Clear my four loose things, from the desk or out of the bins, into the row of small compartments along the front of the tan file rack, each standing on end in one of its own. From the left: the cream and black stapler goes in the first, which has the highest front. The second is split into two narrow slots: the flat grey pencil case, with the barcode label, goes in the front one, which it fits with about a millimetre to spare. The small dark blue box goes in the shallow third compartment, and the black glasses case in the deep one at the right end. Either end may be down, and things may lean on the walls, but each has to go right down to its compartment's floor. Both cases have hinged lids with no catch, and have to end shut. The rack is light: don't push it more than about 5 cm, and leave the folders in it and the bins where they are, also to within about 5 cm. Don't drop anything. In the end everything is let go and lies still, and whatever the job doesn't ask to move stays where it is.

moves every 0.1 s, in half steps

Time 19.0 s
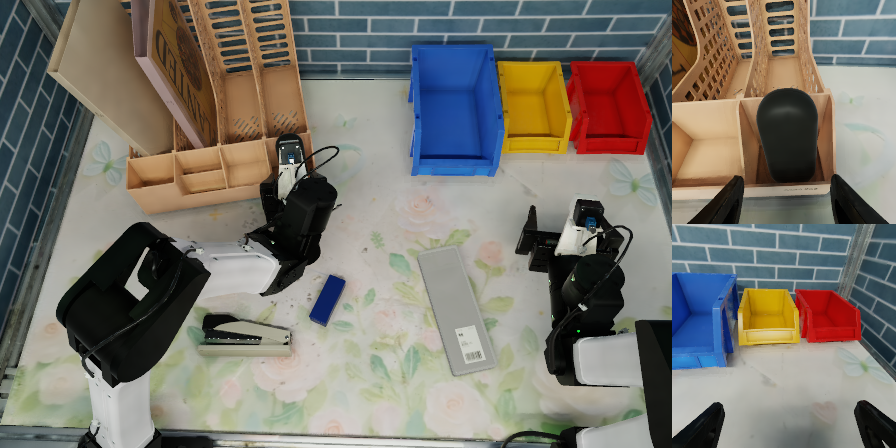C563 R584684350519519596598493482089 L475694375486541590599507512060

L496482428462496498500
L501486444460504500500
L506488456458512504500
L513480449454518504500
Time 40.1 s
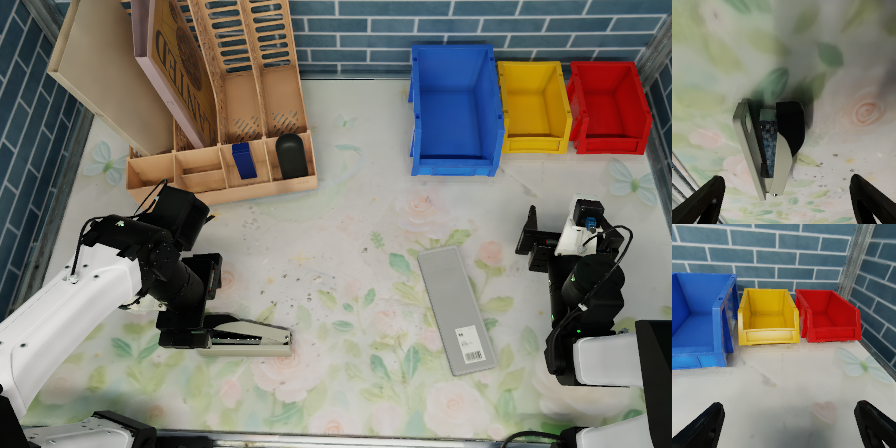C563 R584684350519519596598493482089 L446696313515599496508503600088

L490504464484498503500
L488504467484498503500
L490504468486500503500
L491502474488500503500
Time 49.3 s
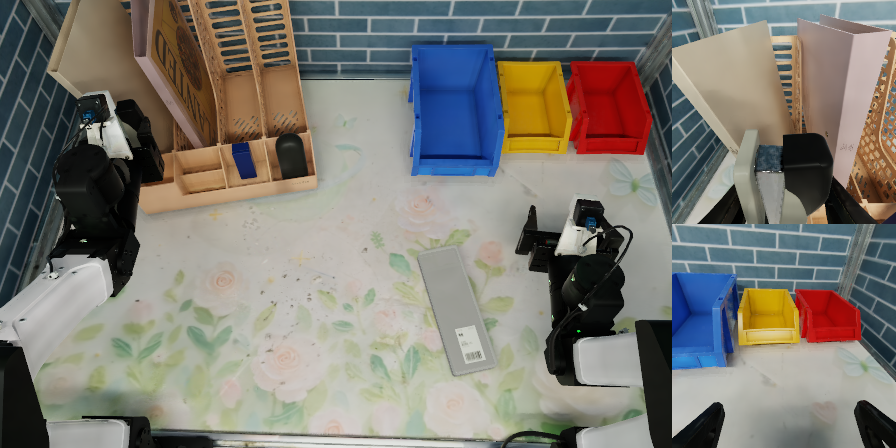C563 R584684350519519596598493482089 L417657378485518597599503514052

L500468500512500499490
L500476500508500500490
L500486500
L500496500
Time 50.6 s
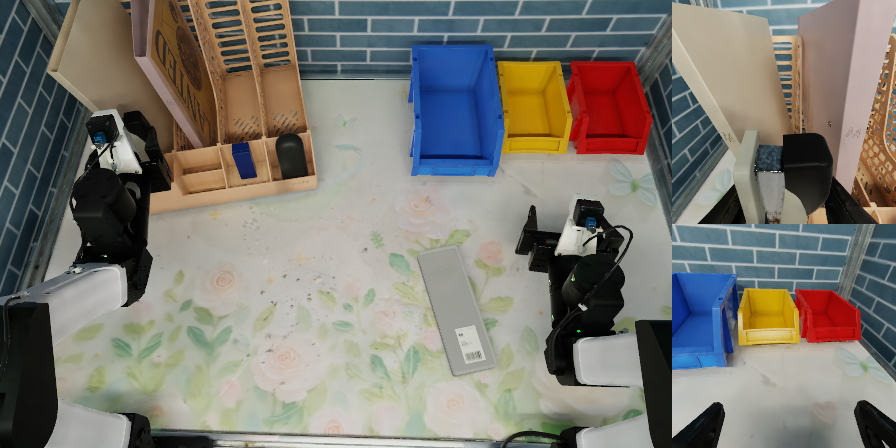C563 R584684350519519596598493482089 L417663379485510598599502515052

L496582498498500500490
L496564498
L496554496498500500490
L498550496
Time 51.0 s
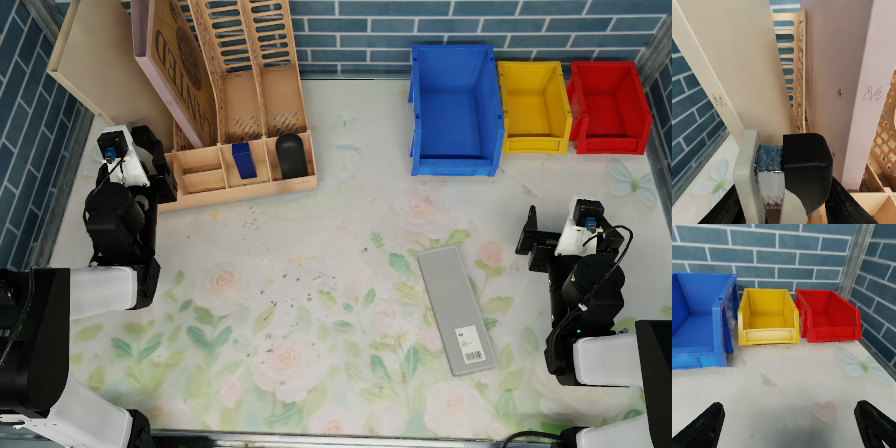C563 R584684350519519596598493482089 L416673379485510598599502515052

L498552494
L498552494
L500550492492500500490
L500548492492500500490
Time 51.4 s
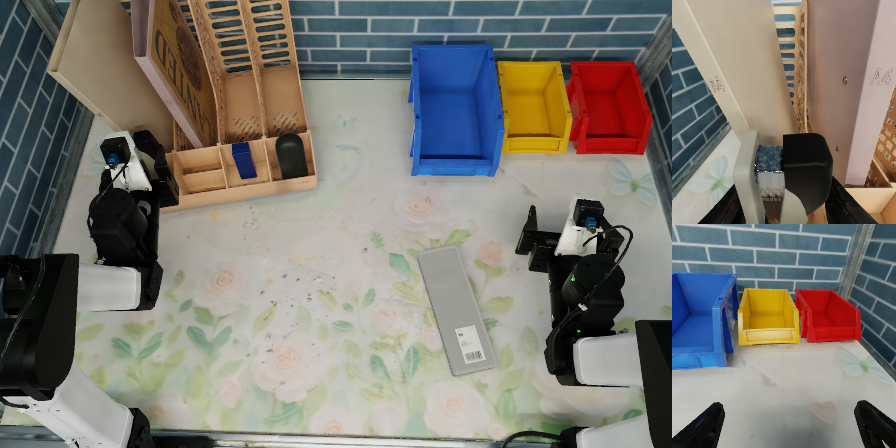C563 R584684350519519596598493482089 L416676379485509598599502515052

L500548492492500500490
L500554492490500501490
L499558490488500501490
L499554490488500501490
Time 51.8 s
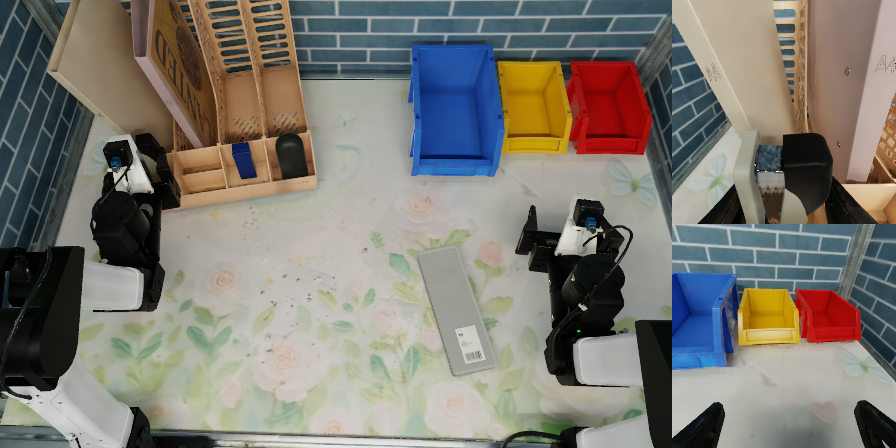C563 R584684350519519596598493482089 L416678379485509598599502515052

L499546490490500501490
L499540490490500501490
L499538490490500501490
L499540490490500501490
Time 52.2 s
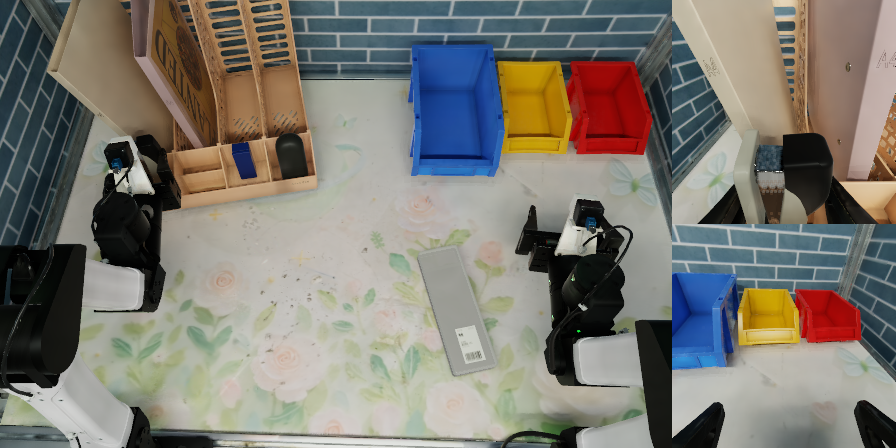C563 R584684350519519596598493482089 L416679379485509598599502515052

L499540490490500501490
L500536492490500501490
L500524496494500500490
L500508498
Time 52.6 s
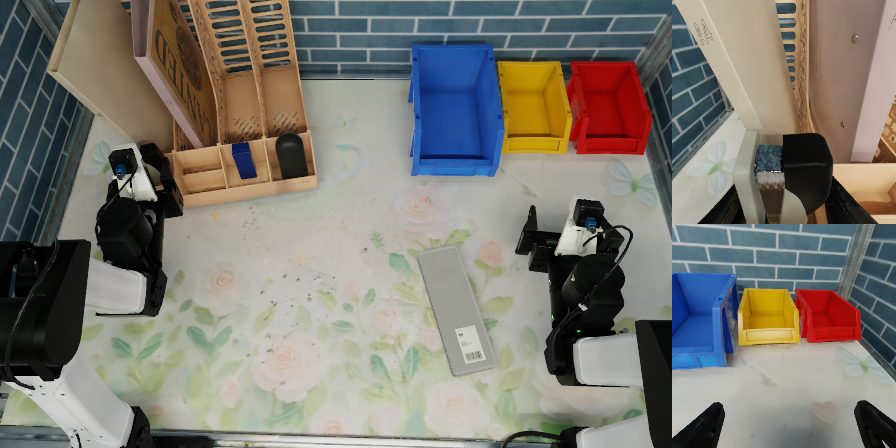C563 R584684350519519596598493482089 L415684378485513598599503515052

hold
hold
hold
R495518488482498501500 L498504506498502500490
R493536476466498502500 L499506514496502500490
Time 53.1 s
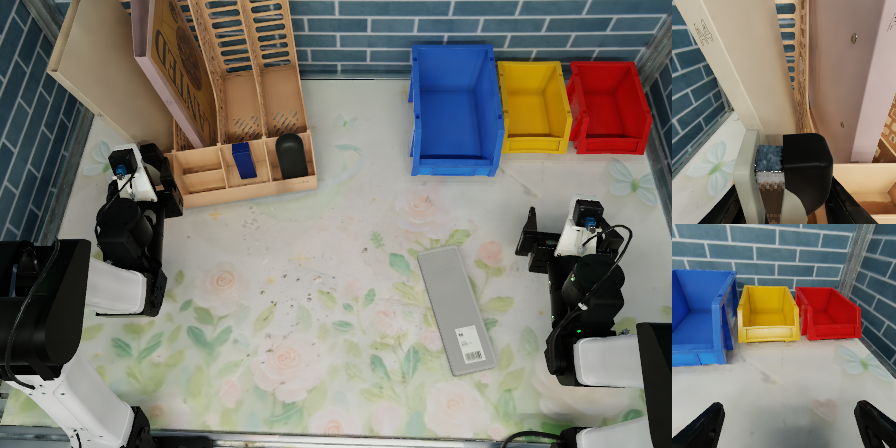C563 R584685349519522596598492482089 L415684378485513598599503515052

R486540461452496502500 L497504516
R480544453442496503500 L497502520498500500490
R467546446432494505500 L499502516
R457548436426496506500 L501502514
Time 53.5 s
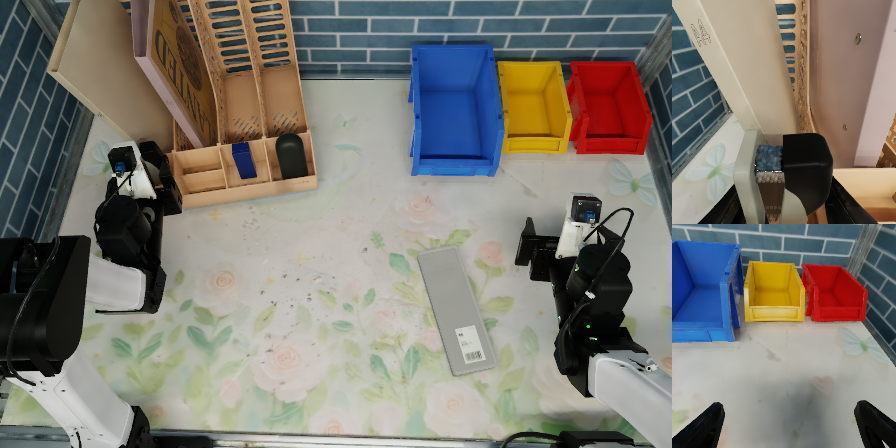C563 R581684345516539591599491487089 L415684379485513598599503514052

R448552425422496504500 L501502510498500500538
R444554415420498504500 L501502510498500500538
R441554411420498502500 L500504508496500498524
R439546409426498502500 L500514506492500498500
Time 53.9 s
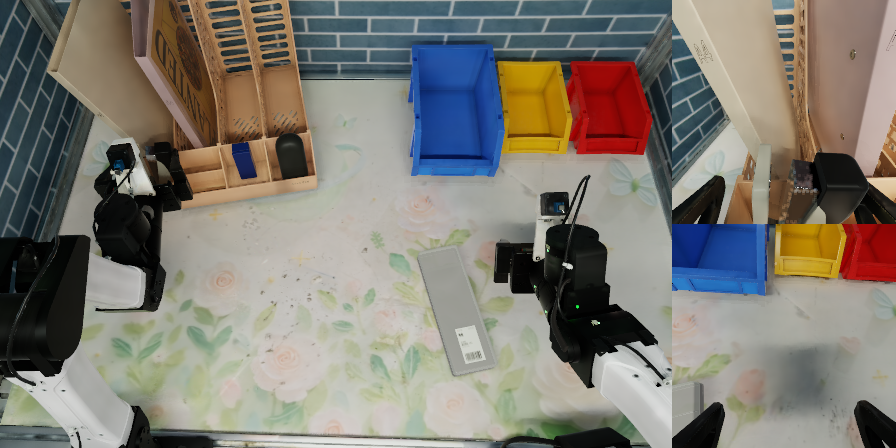C563 R569686337509566575599491496089 L415681380486509599599503514088

R458536424442502501500 L498518504492498498500
R458534430446502501500 L498520500490498499500
R453530432446500501500 L500520498492498498500
R453520444456498500500 L500518498492500498500
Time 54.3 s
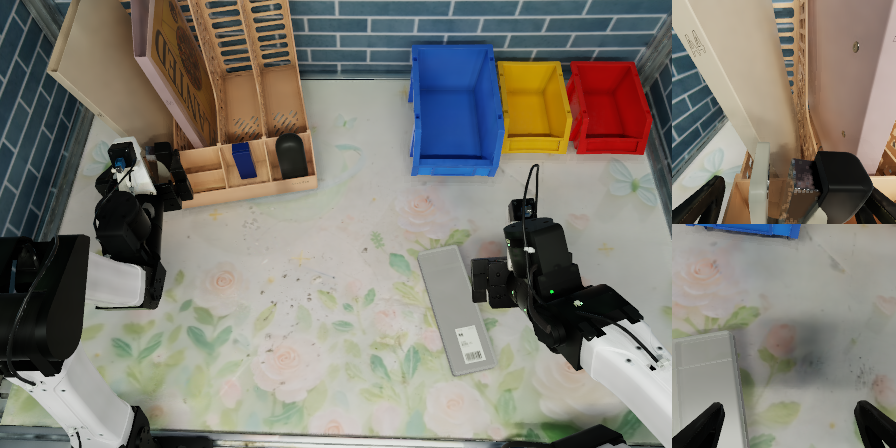C563 R561690330506581559600492501089 L415683381486512598599503514088

R447516445454496500500 L500510500
R443520443450494503500 L500506500
R456516452458496502500
R458518452458496502500 L503498476494498498500
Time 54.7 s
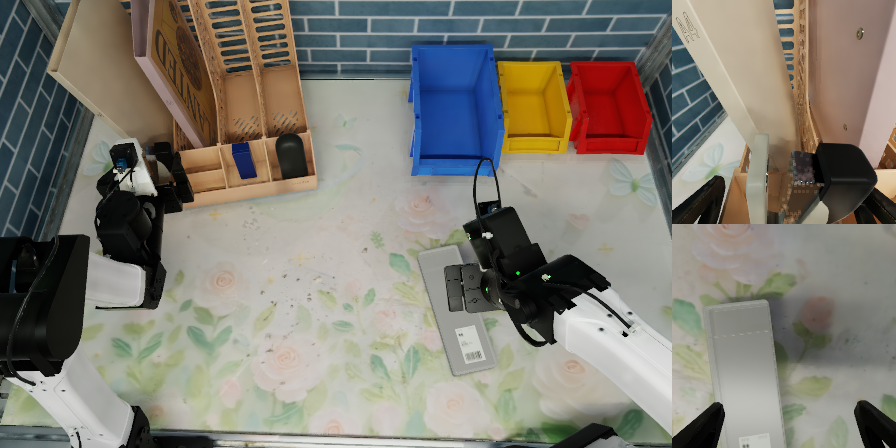C563 R551692324502591540599494508089 L415685380486515598599503514088

R459520448454494500500 L508500452486496497500
R455524448446490501500 L508494427484496495500
R459524448442488501500 L508486417484496497500
R474524457444490501500 L514482421486494497500
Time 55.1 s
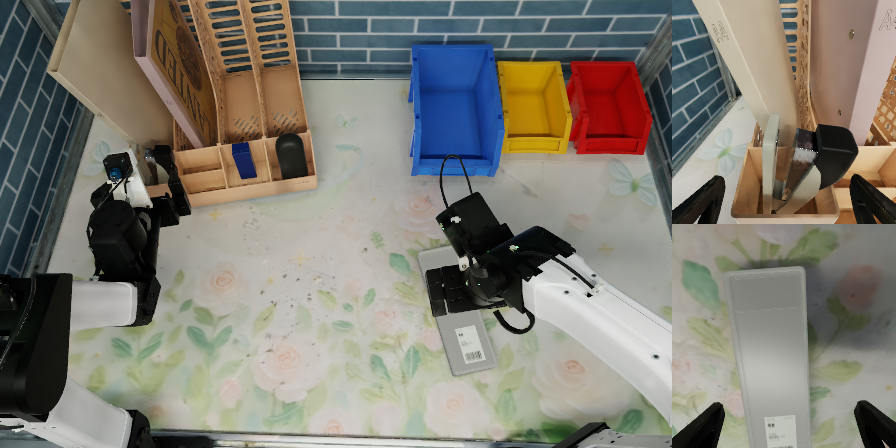C563 R544696321500598519599497513089 L416682371484521597599503516088

R482522467446492501500 L522486423484494497500
R493514472460494500500 L547490438484496497500
R501504472474494499500 L558496451482496497500
R504498470484494497500 L556506465482496497500
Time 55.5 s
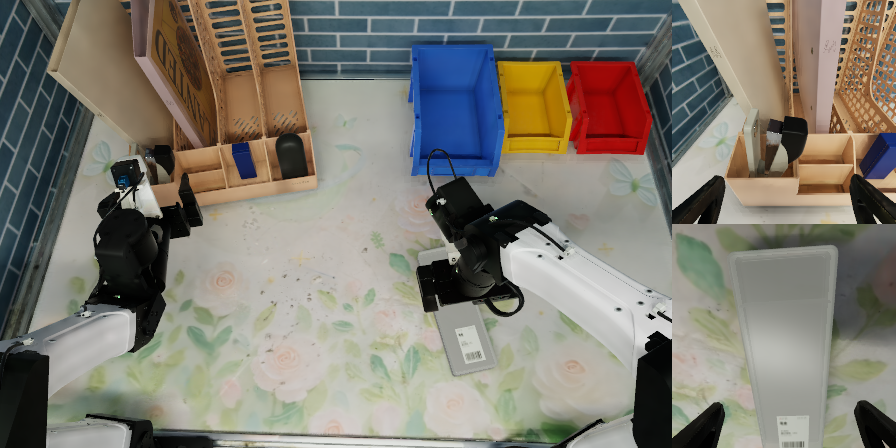C563 R541699320498600505599501515089 L425677363486525596599502514088

R505496474486496497500 L543512476482494499500
R505496478490496497500 L531502484488494499500
R503494480490496497500 L526492491494496498500
R503496484492496498500 L522488491
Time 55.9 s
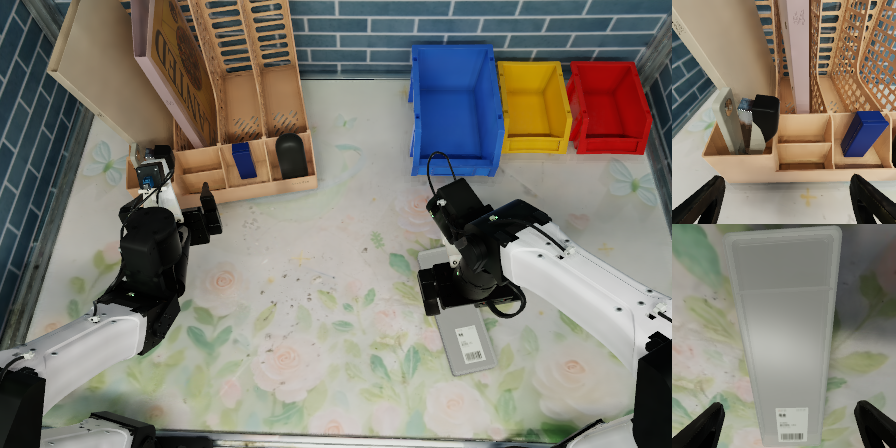C563 R542699319499600502599501515089 L431679361486532593599503514088

R501496490494498498500 L518486493500496498500
R500500492 L518484495
L516480497502498498500
L516480497
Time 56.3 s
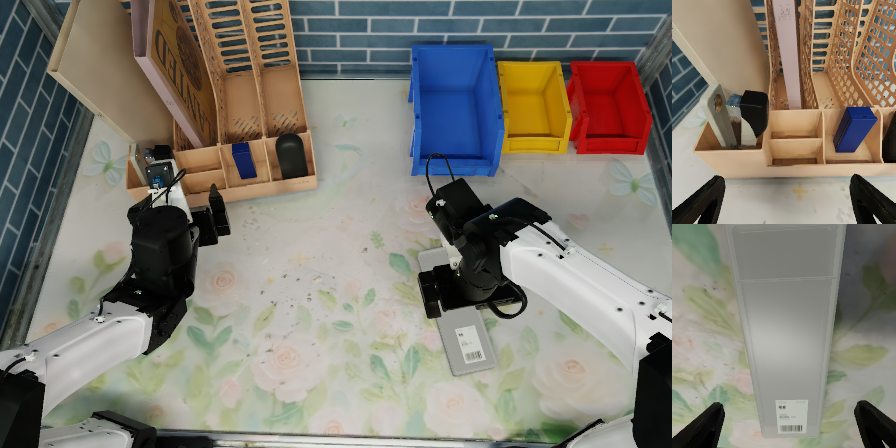C563 R542698317499600500599501516089 L434679360486535593599504514088

L516480497
L514482497502500498500
L508482498
L502482498
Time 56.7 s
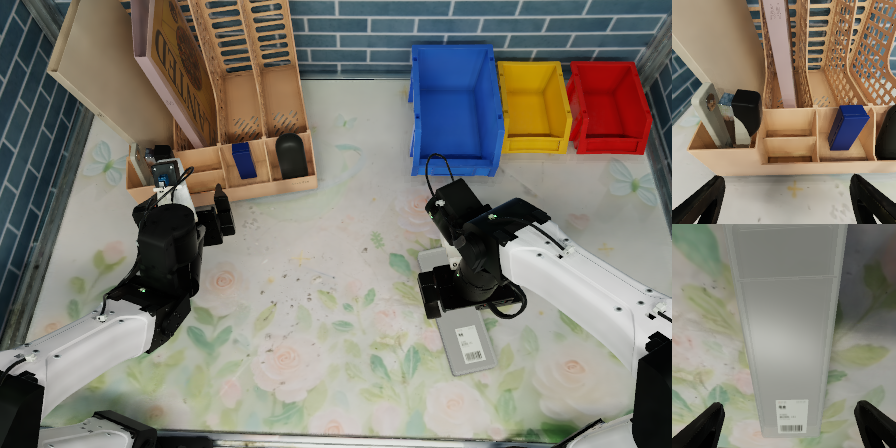C563 R542698317499600499599501516089 L436680360486536592599504514088

L502482498
L502480498506498498500
L502478500506498498500
L502480500506498498500
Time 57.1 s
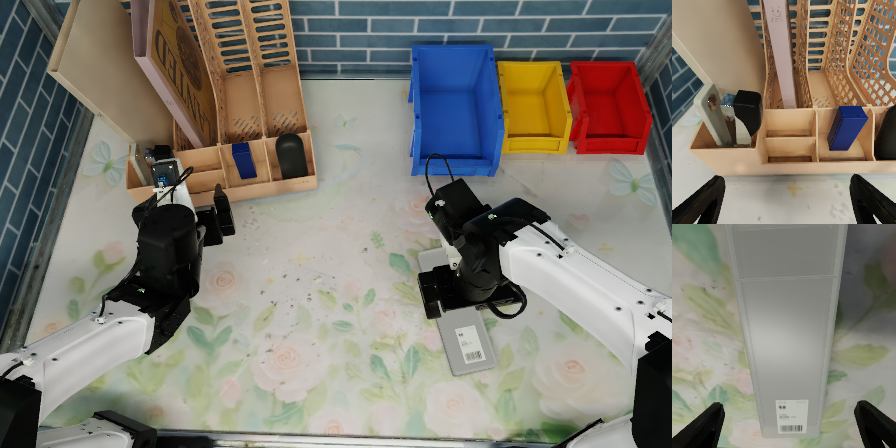C563 R542698317499600499599501516089 L436679360486536592599504514088

L502486500
L500496500
hold
hold
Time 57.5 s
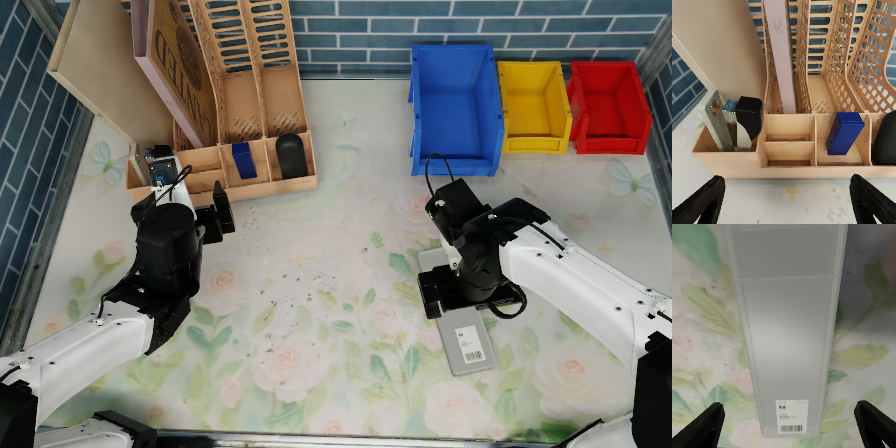C563 R542698317499600499599501516089 L436677360485534593599503515088

hold
R499518510504496502500
R495534518506492502500
R497538516504492502500
R502544506502494500500
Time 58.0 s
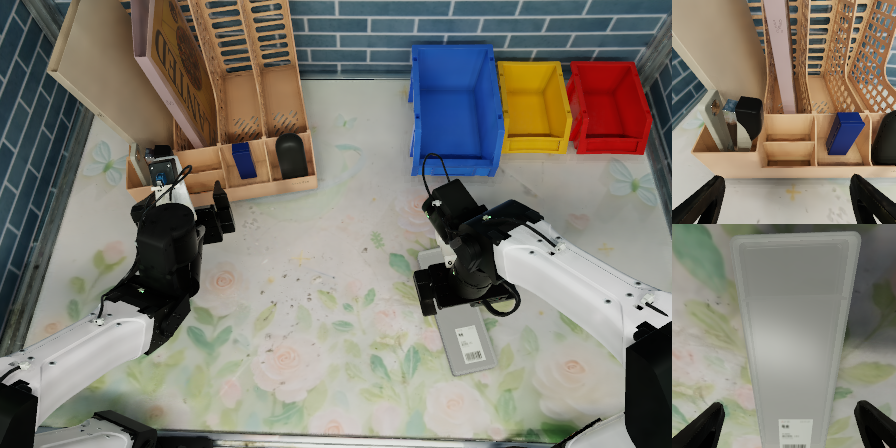C563 R540701320498600502598501518089 L436677360485534593599503515088

R506540498
R508536496
R508530496
R508526494498498498500
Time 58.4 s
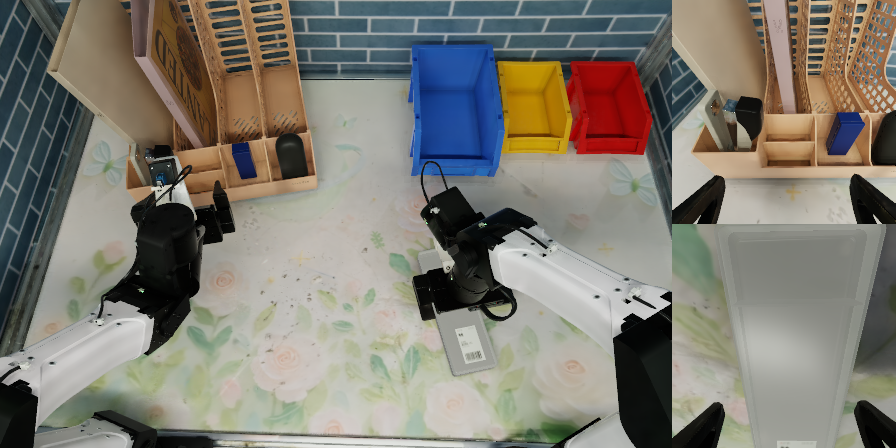C563 R540705319498600502598501519089 L436677360485534593599503515088

R510526492
R511528489494498496500
R511530487494498496500
R511526487494498496500
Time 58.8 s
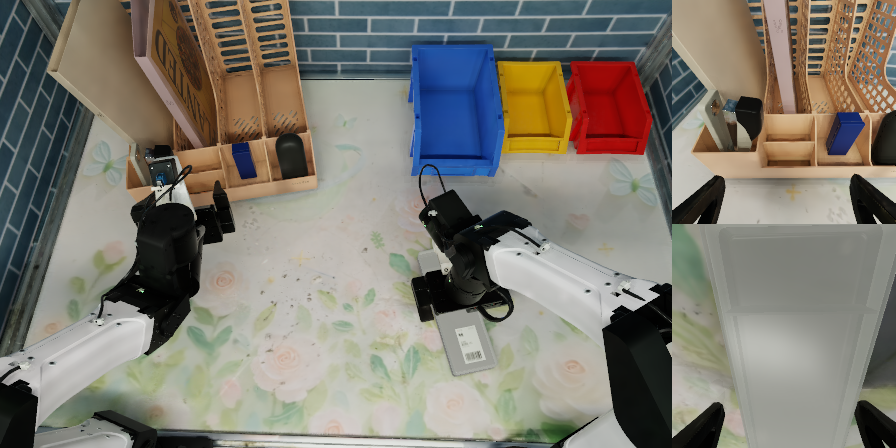C563 R540708320499600501598501519089 L436677360485534593599503515088

R511520487
R511514489
R511512489
R511512487
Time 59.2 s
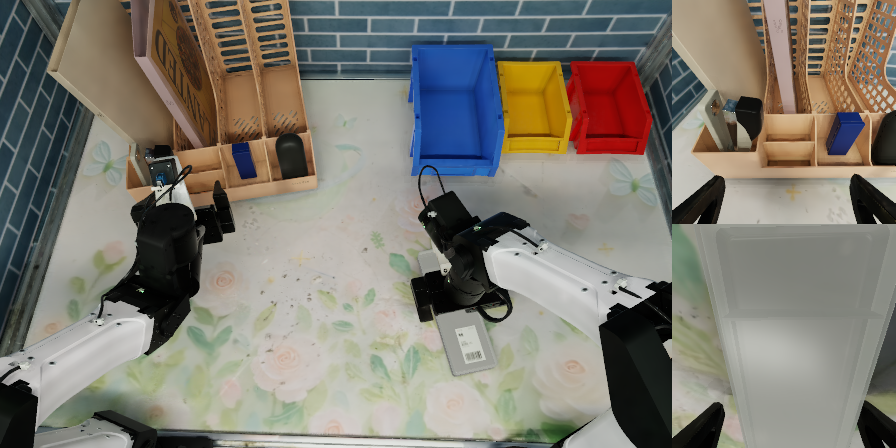C563 R540709320498600501598501519089 L436677360485534593599503515088

R511512487
R511512487
R509508490
R506504496
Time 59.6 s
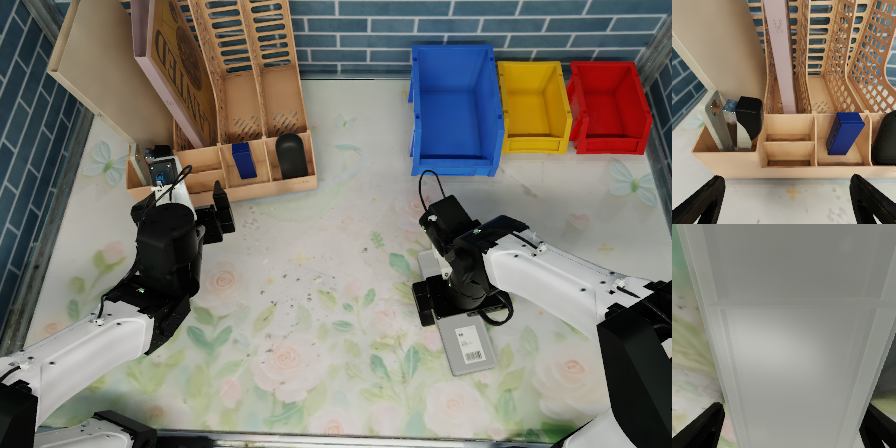C563 R541710318499600500598501520089 L436677360485534593599503515088

R504502498
hold
hold
hold
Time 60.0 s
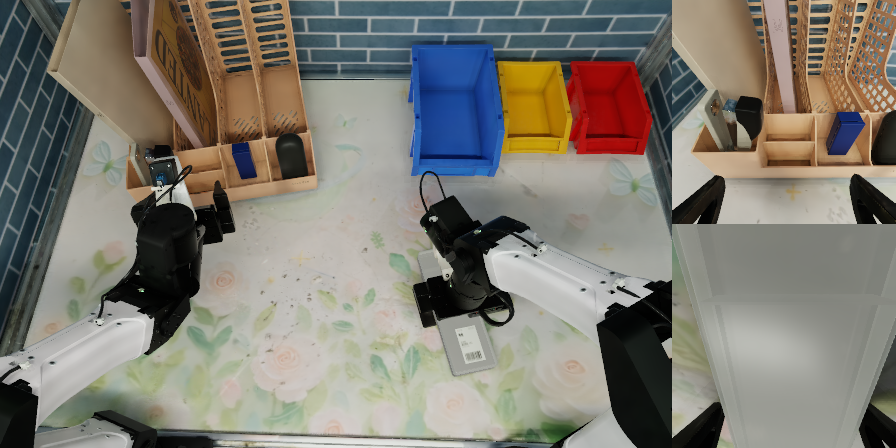C563 R541711318499600499598501520089 L436677360485534593599503515088

hold
R500498500500500500494
R500498500500500500494
R500498500500500500489
R500498500500500500489
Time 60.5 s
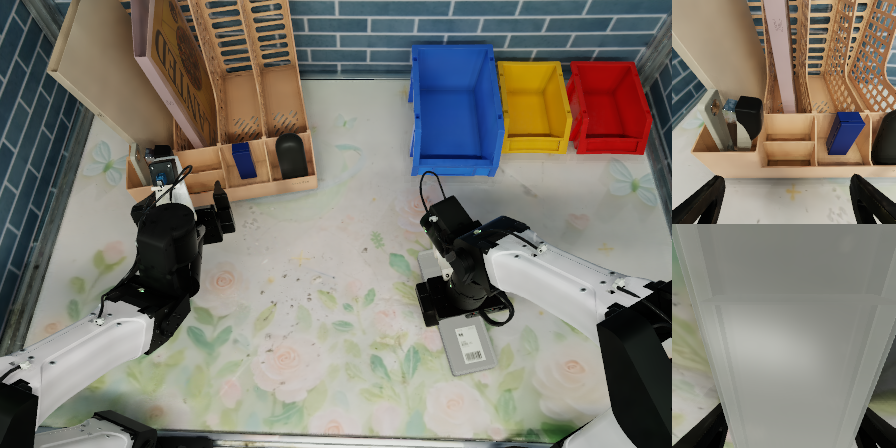C563 R541711318499600499598501520077 L436677360485534593599503515088

R500498500500500500489
R500498500500500500489
R500498500500500500489
R500498500500500500489
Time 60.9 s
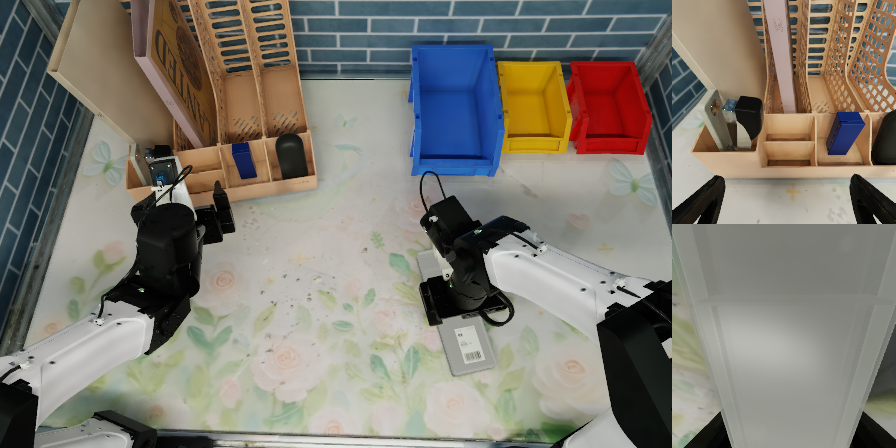C563 R541711318500600499598501520069 L436677360485534593599503515088

R500500500500500500494
R500498500500500500494
R500500500500500500494
R500500500500500500504
R466472498496506498500
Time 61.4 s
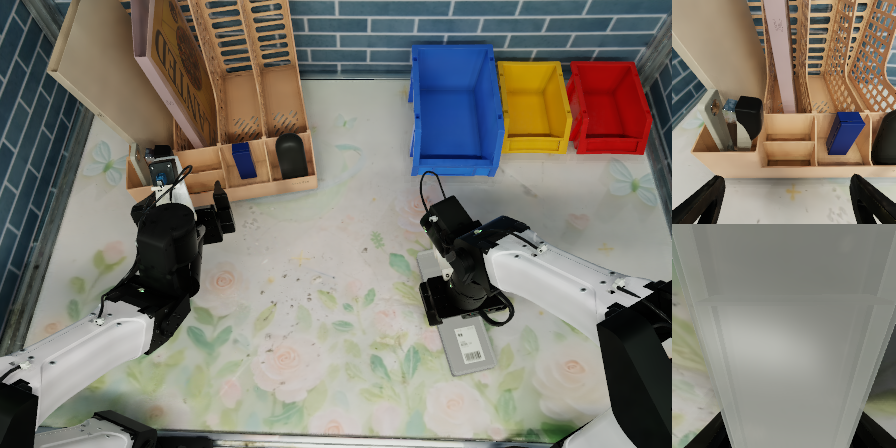C563 R541711318500600499598501520069 L436677360485534593599503515088

R432444493494512494500
R410440505496514496500
R407452515500514498500
R423472514498516496500
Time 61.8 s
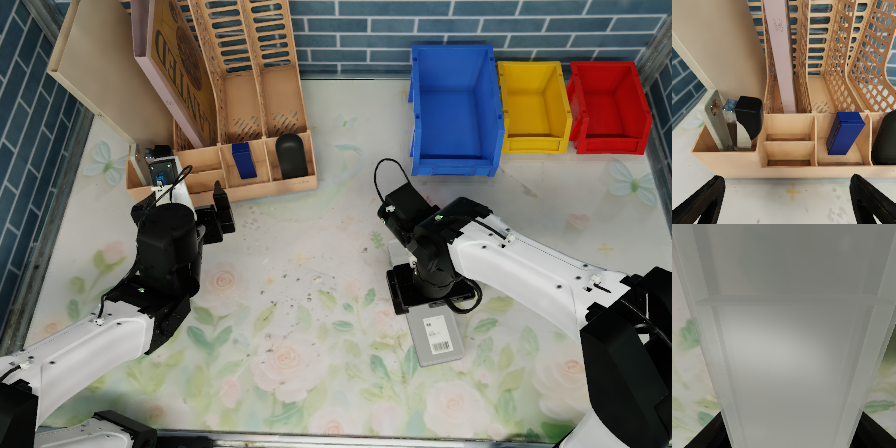C563 R527702320499600499598501519069 L436677360485534593599503515088

R446486509496514496500
R438486507500512498500
R430486508502510498500
R414486510502508500500
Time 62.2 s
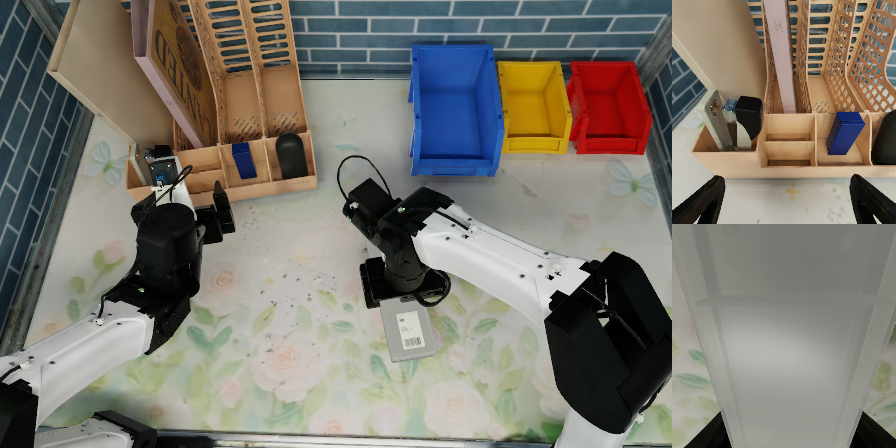C563 R517701322500600498599500516069 L436677360485534593599503515088

R428490510502508500500
R434502505502510500500
R438510501502512500500
R432516501502510500500
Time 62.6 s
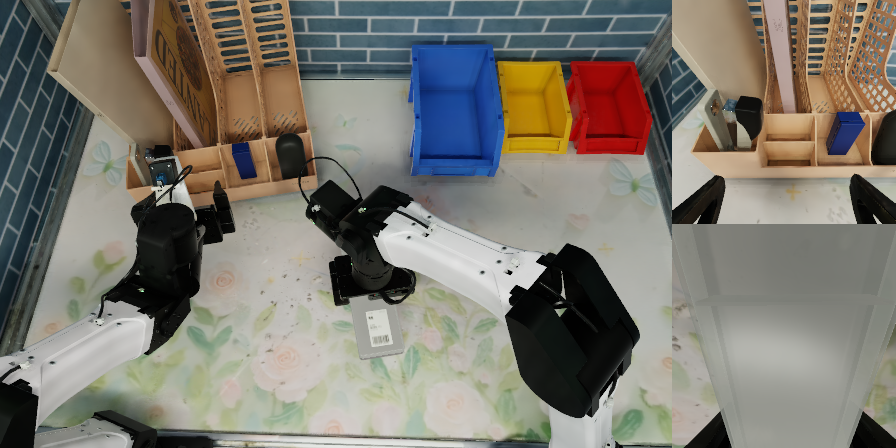C563 R506702323500600499599501514069 L436677360485534593599503515088

R436514501504510502500
R452508504504508502500
R470510508504508502500
R481516511506506504500
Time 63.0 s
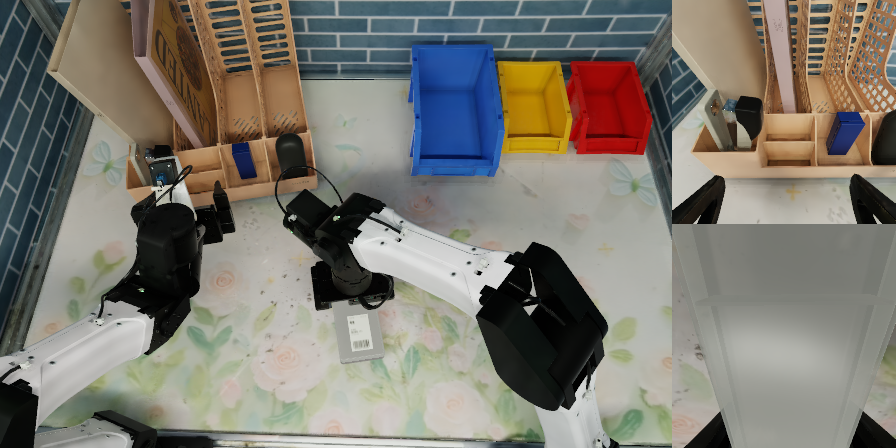C563 R500705322500600498599500513069 L436677360485534593599503515088

R485522511506504504500
R484520509506504504500
R490524504
R494526502
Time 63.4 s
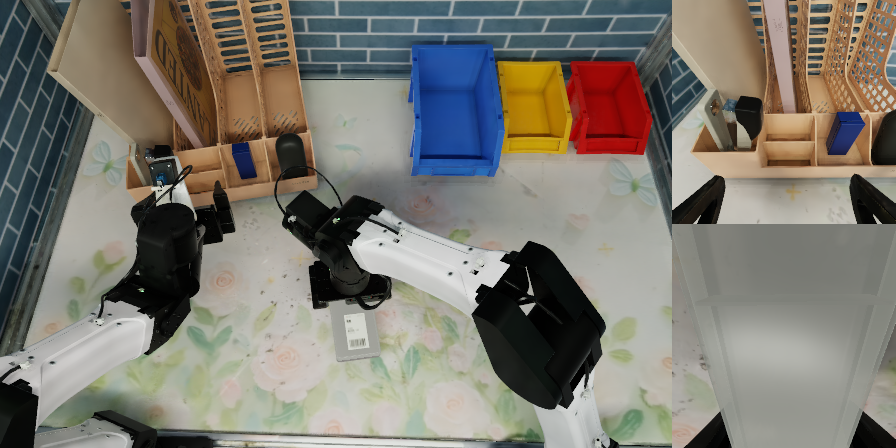C563 R499706323498600500599502512069 L436677360485534593599503515088

R496528500502502498500
R498526502
R500524502500502498500
R500518502
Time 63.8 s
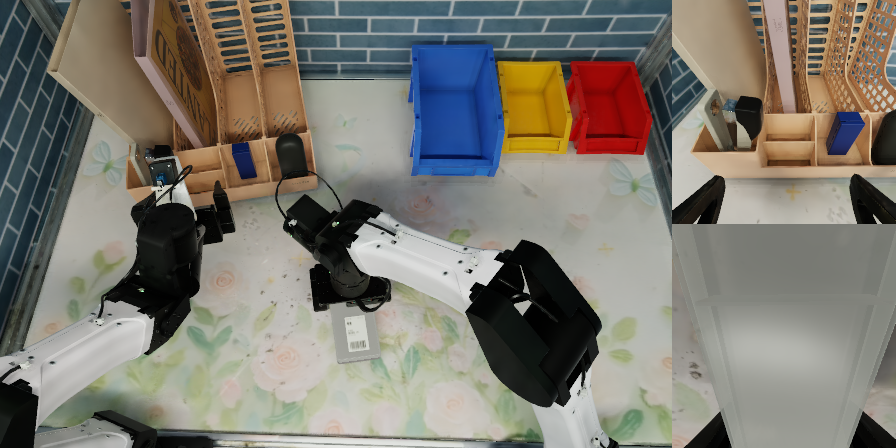C563 R499709323499600500599501512069 L436677360485534593599503515088

R498514502
R498512502
R498510502
R498510502
R498510502
R500510502
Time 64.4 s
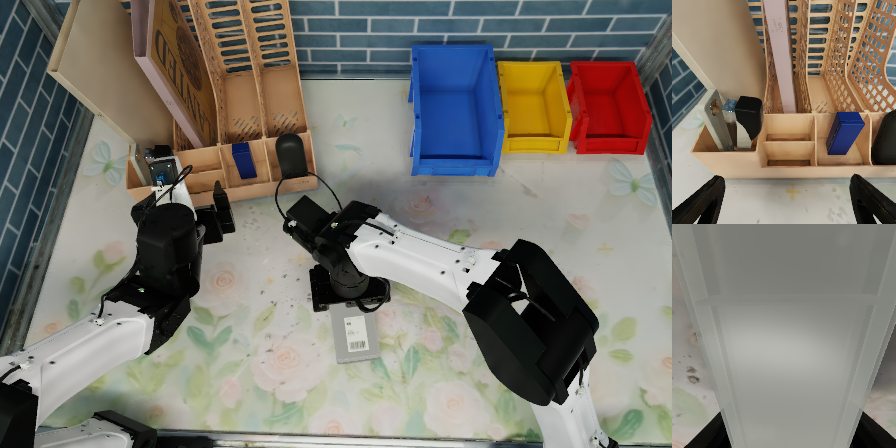C563 R499710323499600500599501512069 L436677360485534593599503515088

R500506500
hold
hold
hold
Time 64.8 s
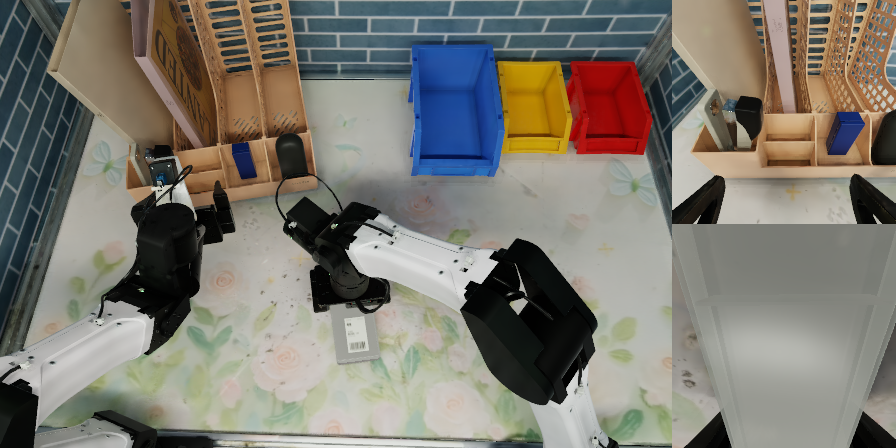C563 R499710323499600500599501512069 L436677360485534593599503515088

R500500502500500500520
R500500502500500500520
R498500500500500500514
hold
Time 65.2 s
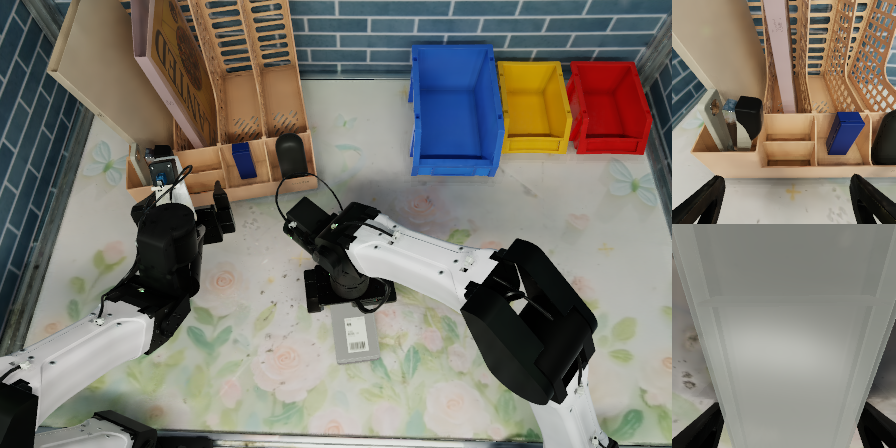C563 R499711323499600500599501511088 L436677360485534593599503515088

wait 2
R508470496498498498500 L501510490490500501500
R516442491496498494500 L503522480478500499500
R521414487494498492500 L503530472468498500500
R526396501504498498500 L514522463460498496500
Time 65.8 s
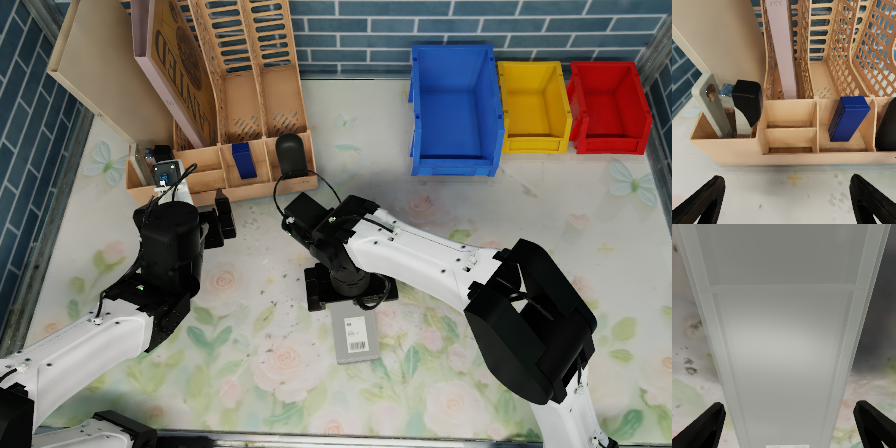C563 R500707322502600498599499511088 L436680359485541590599504515088

R535388512514498503500 L522518457454496494500
R537402514516498505500 L518518459458496496500
R555422517520498507500 L524524453456494496500
R577450516524500507500 L529530444452494496500
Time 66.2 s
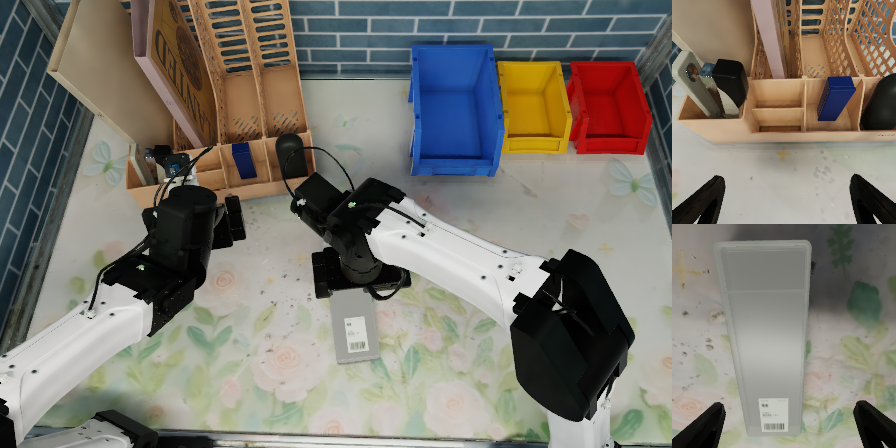C563 R505695324500600505599500510088 L442680355487558581599503514088

R585470514524500505500 L535526446454494496500
R583470516524500505500 L539528448454494496500
R575468518526498507500 L541536444454494496500
R577470514526498507500 L547534442452494496500
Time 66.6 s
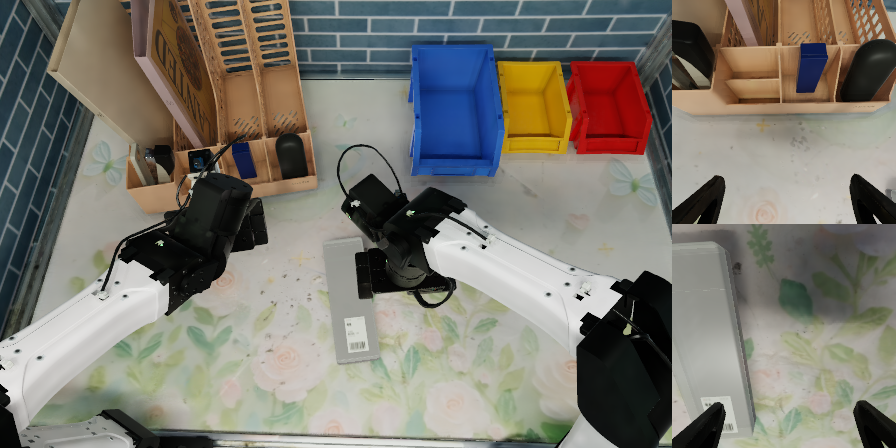C563 R521694324501599512600498506088 L452682350490572569599502513088

R557472511520496505500 L530528450462494498500
R559472511520496505500 L534524452464494500500
R565474513520498505500 L542526450462494500500
R582478502520498503500 L561524449458496498500
